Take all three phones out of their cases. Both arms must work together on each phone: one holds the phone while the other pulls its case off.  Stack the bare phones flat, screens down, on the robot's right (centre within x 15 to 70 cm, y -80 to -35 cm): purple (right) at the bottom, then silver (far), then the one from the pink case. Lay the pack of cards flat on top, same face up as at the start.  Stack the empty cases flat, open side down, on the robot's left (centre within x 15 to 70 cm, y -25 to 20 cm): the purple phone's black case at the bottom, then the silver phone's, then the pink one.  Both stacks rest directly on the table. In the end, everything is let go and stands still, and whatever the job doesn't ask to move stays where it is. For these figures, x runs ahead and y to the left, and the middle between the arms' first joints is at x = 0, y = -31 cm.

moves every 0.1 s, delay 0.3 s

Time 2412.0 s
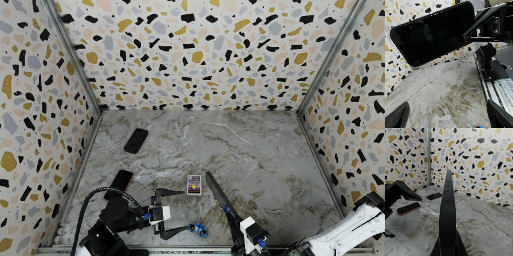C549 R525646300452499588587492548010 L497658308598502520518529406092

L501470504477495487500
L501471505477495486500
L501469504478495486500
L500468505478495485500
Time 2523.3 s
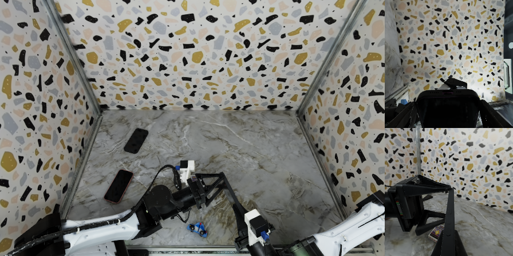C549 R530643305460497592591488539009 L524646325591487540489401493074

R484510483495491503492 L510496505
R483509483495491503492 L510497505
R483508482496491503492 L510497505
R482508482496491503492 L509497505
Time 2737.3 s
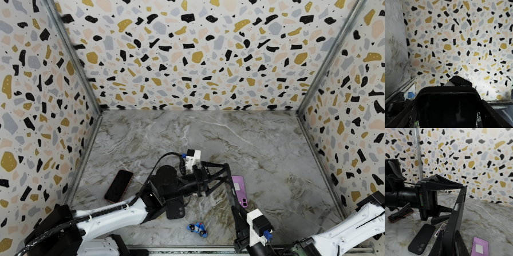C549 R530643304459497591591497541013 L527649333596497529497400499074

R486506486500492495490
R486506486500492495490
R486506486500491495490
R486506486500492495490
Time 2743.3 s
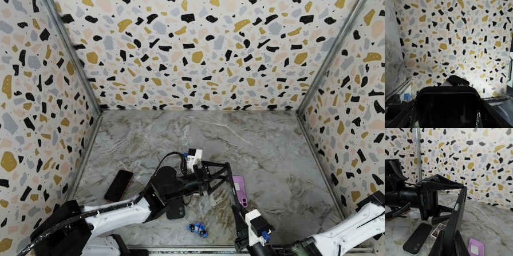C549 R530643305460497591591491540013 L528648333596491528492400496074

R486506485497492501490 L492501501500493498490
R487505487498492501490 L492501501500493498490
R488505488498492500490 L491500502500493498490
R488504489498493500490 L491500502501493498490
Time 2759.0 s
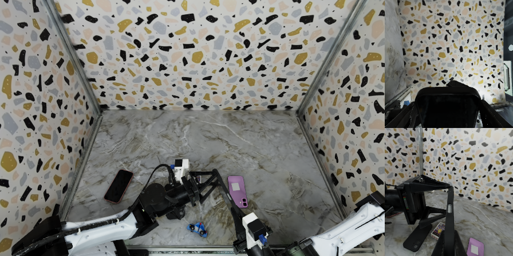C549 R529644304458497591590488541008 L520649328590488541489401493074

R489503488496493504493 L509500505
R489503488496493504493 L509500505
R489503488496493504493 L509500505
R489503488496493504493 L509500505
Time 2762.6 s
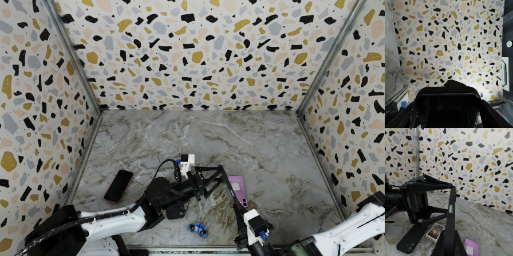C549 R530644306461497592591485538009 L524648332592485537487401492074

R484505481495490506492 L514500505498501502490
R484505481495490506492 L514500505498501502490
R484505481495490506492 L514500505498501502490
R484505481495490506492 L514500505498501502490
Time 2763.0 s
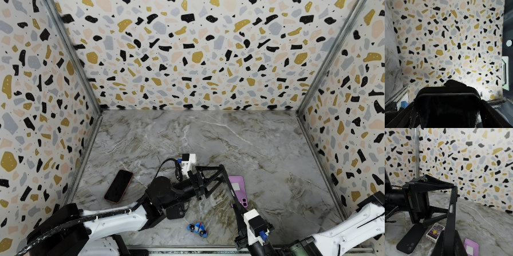C549 R530644306461497592591486538009 L524648332592485536487401492074

R484505481495490506492 L514500505498501502490
R484505481495490506492 L514501505498501502490
R484505481495490506492 L514500505498501502490
R484505481495490506492 L513501505498501502490
R484505481495490506492 L513501505498501502490
R484505481495490506492 L513501504498501502490
R484505481495490506492 L516500505498503502490
R484505481495490506492 L519500507498505503490
R484504481495490506492 L521499508499507503490
R484505481495490506491 L522499507499507503490
R483505481495490506491 L519500506498505502490
R483505481495490506490 L516501506498503502490
R483505481495490506490 L515501505497501502490
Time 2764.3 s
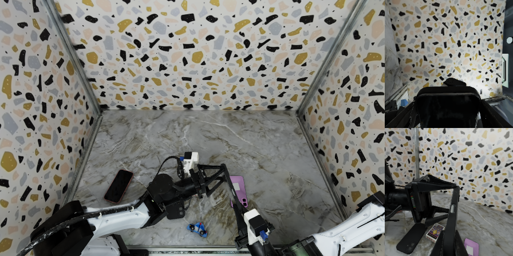C549 R531644306461497592591486538011 L526648332594485532487401492074

R483505481495490506490 L514501505497501502490
R483505481495490506490 L514501505497501502490
R483505481495490506490 L514501505497501502490
R483505481495490506490 L514501505497501502490
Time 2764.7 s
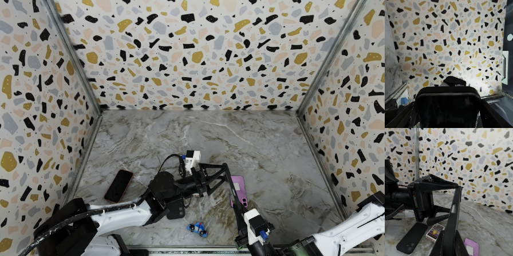C549 R531644306461497592591486538011 L527648333594484529486401492074

R483505481495490506490 L514501505497501502490
R483505481495490506490 L514501505497501502490
R483505481495490506490 L514502505497501502490
R483505481495490506490 L514501505497501502490
R483505481495490506490 L514501505497501502490
R483505481495490506490 L514501505497501502490
R483505481495490506490 L517501506497503502490
R483505481495490506490 L519501507498506503490
R483505481495490506490 L522500507498508503490
R483505480495490506490 L521500507498507503490
R483505480495490506490 L518501506497505502490
R483505480495490506490 L516502506497502502490
R483505480495490506490 L515502505497501502490
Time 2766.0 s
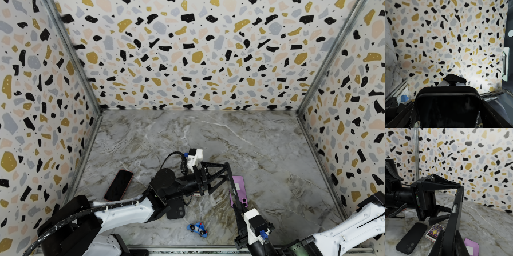C549 R531644306461497592591486538013 L529647333596485524486401491074

R483505480495490506490 L514502505497501502490
R483505480495490506490 L514502505497501502490
R483505480495490506490 L514502505497501502490
R483505480495490505490 L514501505497501502490
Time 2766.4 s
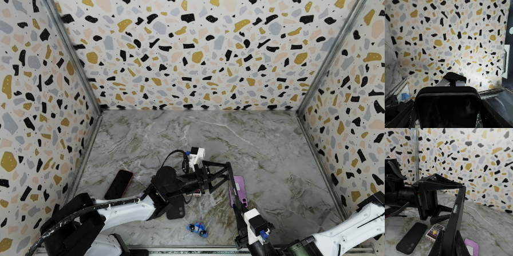C549 R531644306461497592591486538013 L529647333596485522486401491074

R483504480495490505490 L514501505497501502490
R483504480495490505490 L514501505497501502490
R482504480496490505490 L514500505497501502490
R482504480495490505490 L514501505497501502490
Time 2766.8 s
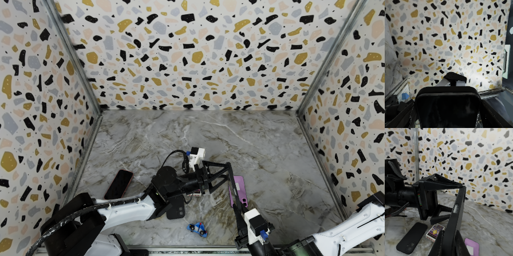C549 R531644306461497592591486538013 L529647333596485522487401491074

R482504480495490505490 L514501505497501502490
R482504480495490505490 L513501505497500502490
R482504480495490505490 L516501506497503502490
R482504480495490505490 L519500506497506502490
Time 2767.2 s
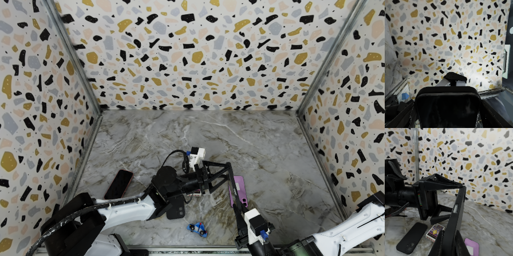C549 R531644306461497592591486538013 L529647333596485522487401491074

R482504480495490505490 L521500506498508502490
R482504480495490505490 L519500506497506502490
R482504480495490505490 L516501505497504502490
R482504480495490506490 L514501505496502502490
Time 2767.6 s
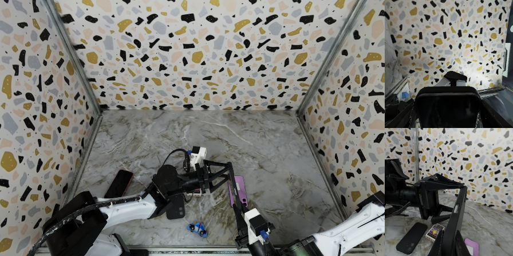C549 R531644306461497592591486538014 L530647333597485519487401491074

R482504480495490506490 L513501505496501502490
R482504480495490506490 L513501505496501502490
R482504480495490506490 L513501505496501502490
R482504480495490506490 L513501505496501502490
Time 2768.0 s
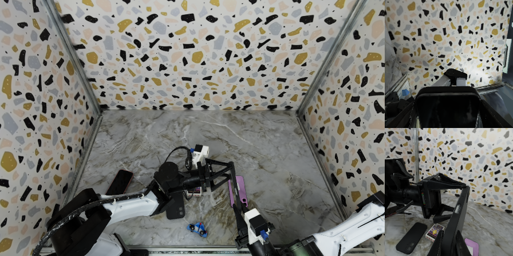C549 R531644306461497592591486538015 L531647334598485515487401491074

R482504480495490506490 L514502505496501502490
R482504480495490506490 L513502505496501502490
R482505480495490506490 L513502505496500502490
R483505480495490506490 L513502505496500502490
R483505480495490506490 L513503506496500502490
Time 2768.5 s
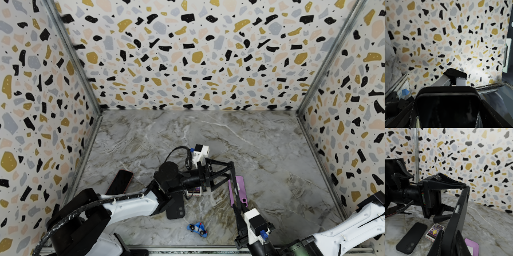C549 R531644306461497592591486538015 L531647334598485515486401491074

R483506480495490506490 L514503506496500502490
R483506480495490506490 L517503506496503503490
R483506480495490506490 L519502506497506503490
R483506480495490506490 L521502506497508503490
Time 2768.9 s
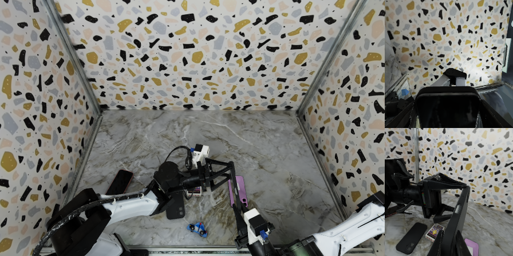C549 R531644306461497592591486538015 L531646334598485514486401491074

R483506480495490506490 L519503506496505503490
R483506480495490506490 L516503506496503502490
R483506480495490506490 L514504506495501502490
R483506480495490506490 L514504506495500502490
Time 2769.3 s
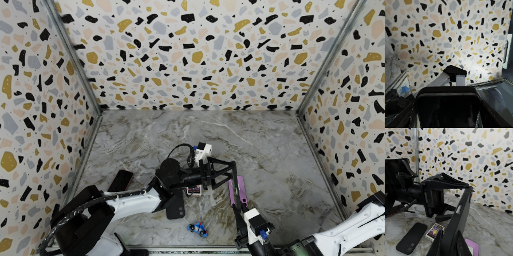C549 R531643306461497592591486538016 L533646334599485509486401490074

R483506480495490506490 L514504506495500502490
R483506480495490506490 L514504506495500502490
R483506480495490506490 L514504506495500502490
R483506480495490506490 L514504506495500502490
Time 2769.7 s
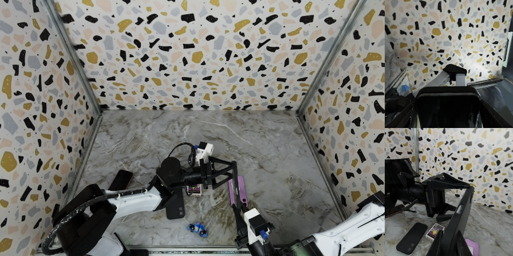C549 R531643306461497592591486538016 L533646334599485507486401490074

R483506480495490506490 L514504506495500502490
R483506480495490506490 L514504506495500502490
R483506480495490506490 L514504506495500502490
R483506480495490506490 L514504506495500502490
R483506480495490506490 L513504506495500502490
R483506480495490506490 L507505504495495502490
R483506480495490506490 L500506502494490502490
R483506480495490505490 L494507501493487502490
R484506481496490505490 L491508501493485502490
R486506485496492505490 L492508504493485501490
R488506488496493504490 L496507507494488501490
R489506489496494504490 L497507507494488501490
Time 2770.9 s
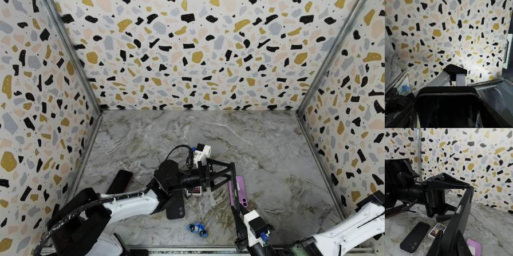C549 R530644304459497591590487541017 L531646332598486511487401491074

R490507490497494504490 L496507506495489501490
R490507490497494503490 L494508505495488502490
R491507490497494503490 L493508505495489502490
R491508491497494502490 L494509505495489502490
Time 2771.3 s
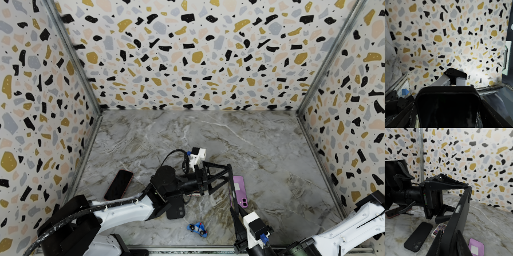C549 R529643303458497591590489542017 L529646331597486519487401492074

R492509492498495501490 L496509505496491502490
R492510492498495500490 L499509506496493502490
R492510492499495500490 L500508507497494502490
R492510492499495500490 L501508507497495502490
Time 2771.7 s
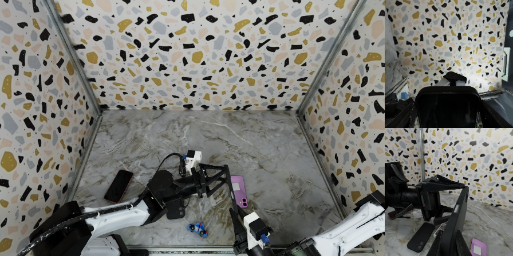C549 R528643303457497590590491542016 L527646330596486525487401493074

R492510492498495500490 L501508507497495502490
R493510492498495500490 L501508507497495502490
R493510492498495500490 L501508507497495502490
R493510492498495500490 L501508507497495502490
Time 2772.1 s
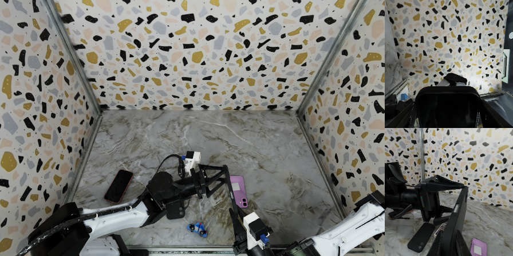C549 R528643303457497590590491542015 L526647330595486527487401493074

R493510492498495500490 L501508506497496502490
R493509492498495500490 L500507506497496502490
R493507492499495500490 L500506506498496501490
R493507492499495499490 L500505506498496501490
R492506492499495499490 L500505506498496501490
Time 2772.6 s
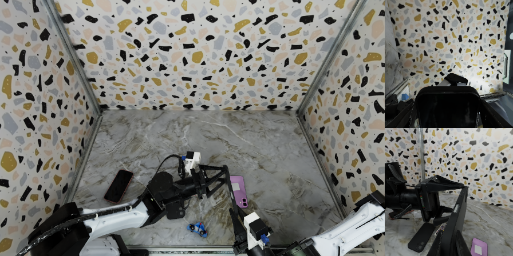C549 R528643303457497590590492542015 L527647330595487527488401493074

R492506492499495499490 L500505506498496501490
R492506492499495499490 L500505506498496501490
R492506492499495499490 L500505506498496501490
R492506492499495499490 L500505506498496501490
R492506492499495499490 L500505506498496501490
R492506492499495499490 L500505506498496501490
R492506492499495499490 L500505506498496501490
R492507492499495499490 L492506501497493501490
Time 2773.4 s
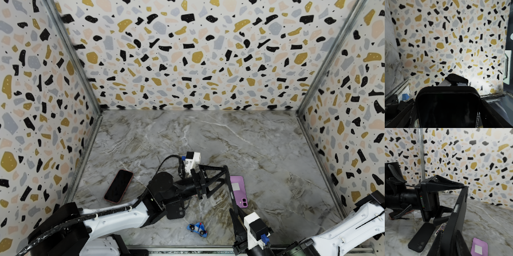C549 R528643303457497590590492542015 L527647330595487528489401493074

R493507492499495499490 L484508496496490502490
R493507492499495500490 L479509493496489502490
R494507493499495499490 L480508492496491502490
R497507496499496499490 L483508493497492502490
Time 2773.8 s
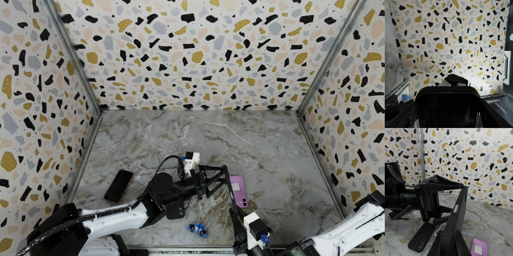C549 R528643302457497590590492543015 L525647330594487530489401493074

R499506499 L489507496498495502490
R500505500 L491506496498496501490
R500503500500499499489 L492504496498497500490
R500502500500499499490 L492504494499497500490
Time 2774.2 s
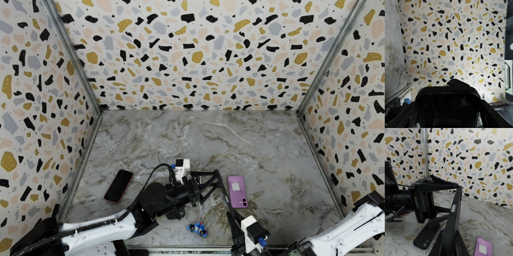C549 R526644301454498589589493546012 L519649327591490540491401495074

R500501500500499499490 L491503495499497500490
L492503495499497499490
L492503494
L494503495499499499490
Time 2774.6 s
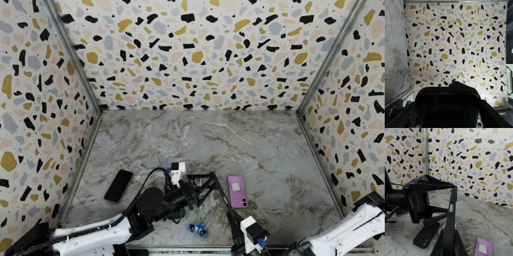C549 R526645301453498588588492546010 L517650326589491545492400495074

R502499501 L496502497
R502498502 L499501498
R503498502 L499501498
R503498502 L500501497
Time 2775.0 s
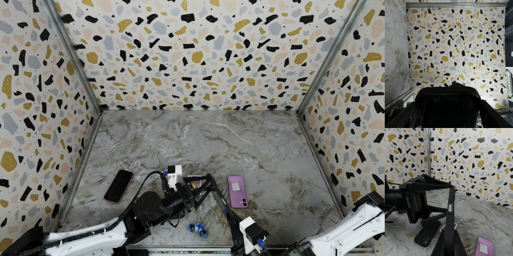C549 R525646300452499588587491548009 L515651325587491548492400495074

R502499502 L500501498
R502499501 L500501498
R502499501 L500500498
R502499501 L500500497
R502499501 L501500498
R502499501 L501500498
R502499501 L501500498
R502499501 L501500498
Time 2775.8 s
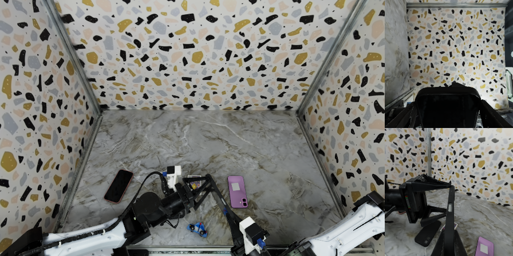C549 R525646300451499587587491548009 L514651325587491548492400495074

R502499501 L501500498
R501498501500501500516 L501499498
R501498501501501500516 L501499498
R501498501501501500513
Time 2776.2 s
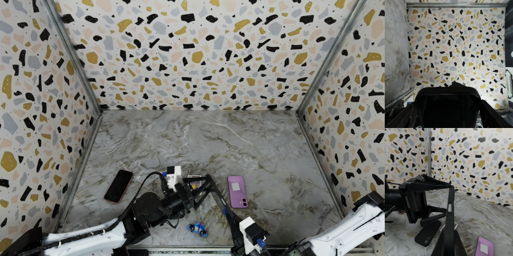C549 R525646300451499587587491549009 L514651325587491548492400496074

R500499501502501498500 L500503502
R500500501502501497500 L500506504499497503490
R501501501503501496500 L499506504499497503490
R501501501502501496500 L499506504499497503490
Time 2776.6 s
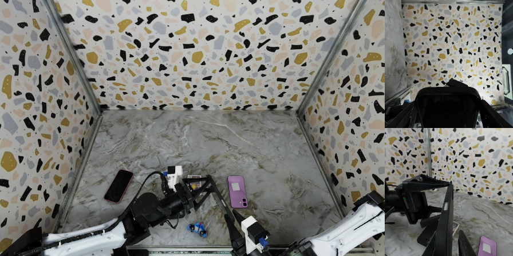C549 R525645300451499587587495549023 L515650323588488545489401495074

R501502502502501497500 L500506504499498503490
R501502502 L500506503499498503490
R501502501 L500504502
R501502500 L500503502
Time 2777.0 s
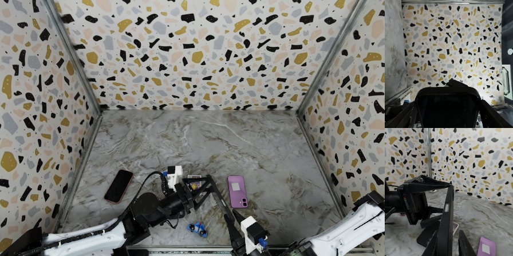C549 R525645300451499587587494549023 L514650324588488546490401495074

hold
hold
L501497500
L500497500
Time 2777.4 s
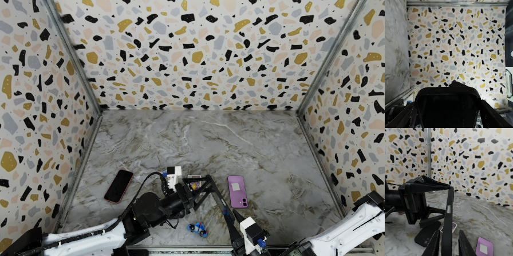C549 R525646300452499587587491548023 L514652324588491547492400496074

L500497500
L500497500
L501497499
L501497499
L500497500
L500494501
L500491501
L499487502
L499485502
L499488502
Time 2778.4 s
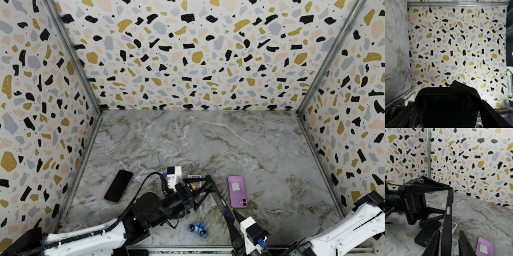C549 R526646300452499588587491548023 L514652324588492547493400496074

L499494501
hold
hold
L500498500
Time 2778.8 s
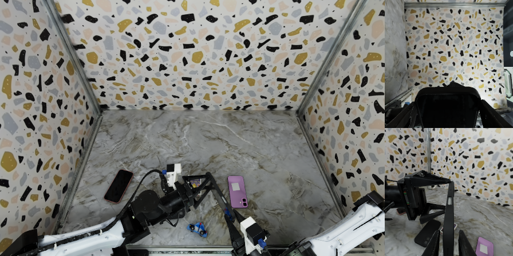C549 R526646300452499588587491548023 L514648325587491548492400495074

L500497500
L500497500
L500497500
L500497500
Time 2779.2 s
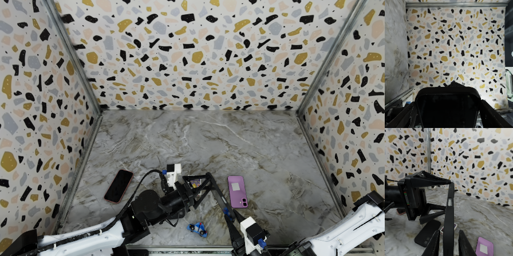C549 R526646300452499588587491548023 L514649325587492548493400496074

L500498500
hold
hold
hold
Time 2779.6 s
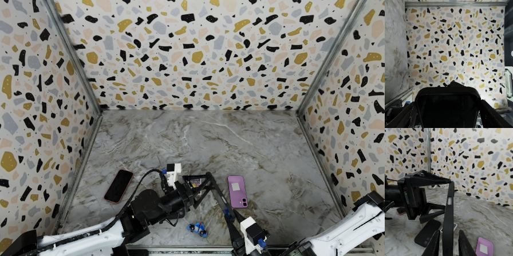C549 R526646300452499588587491548023 L514648325588491547493400495074

R500500500500500500477
R500500500500500500477
R500500500500500500492
R499500500500500500492
R499500500500500500492
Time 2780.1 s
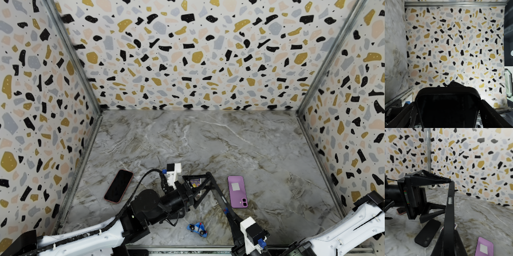C549 R526646300452499588587491548009 L514648325588491547492400495074

hold
hold
hold
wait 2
L504498502500502499490
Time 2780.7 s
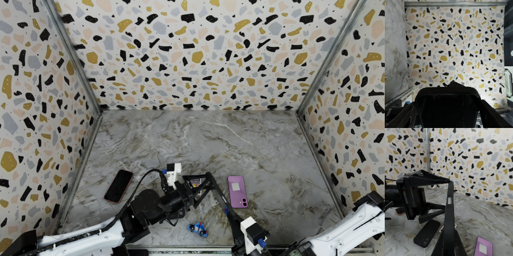C549 R526645300452499588588491547009 L514648325588491547492400495074

L508497505500503499490
L512496507500504499490
R498501499 L514495508500505499490
R496502498499497500493 L510497505500503499490
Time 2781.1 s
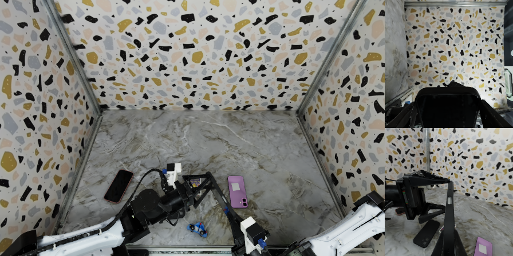C549 R526645300453498588588491547009 L514648325588491547492400495074

R494502495498496500493 L510497504500503499490
R493503493498495500493 L511497504500503499490
R492503493498495500493 L512497506
R492503492498495500493 L513496506500503498490
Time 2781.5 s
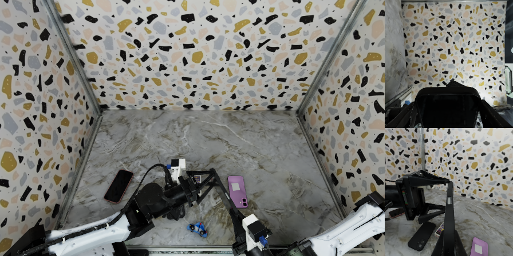C549 R528645302457497590590491543008 L517647327590491544492400495074

R491502491498494501493 L513496505500503498490
R490501489498494501493 L513496505500503498490
R489501488497493502493 L511495504
R488501487497493502493 L509495503
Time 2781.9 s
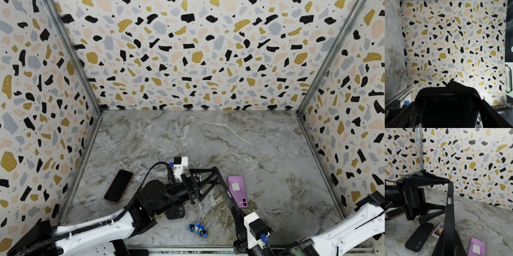C549 R529645304458497591591490541008 L519647329590490542492400495074

R487501487497492502493 L508495502
R487500486497492502493 L507495502
R487500486497492502493 L507495502
R487500486497492502493 L507495502
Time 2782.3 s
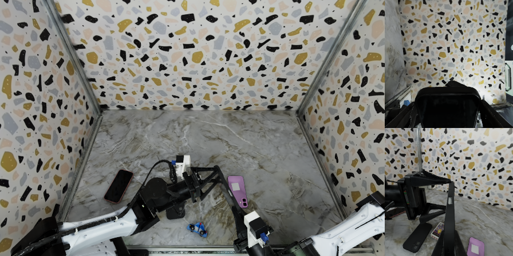C549 R530645304459497591591490540008 L520647330591490540491401495074

R487500486497492502493 L507495502
R487500486497492502493 L507495502
R487500486497492502493 L507495502
R487500486497492502493 L507495502
R487500486497492502493 L507495502
R487500486497492502493 L507495502
R487500486497492502493 L506495502
R487500486497492502493 L506495502
R487500486497492502493 L509495503
R487500486497492502493 L511494505500501498490
R487500486497492502493 L512494505
R487500486497492502493 L513494506501502498490
R486500485497492502493 L514494506501502498490
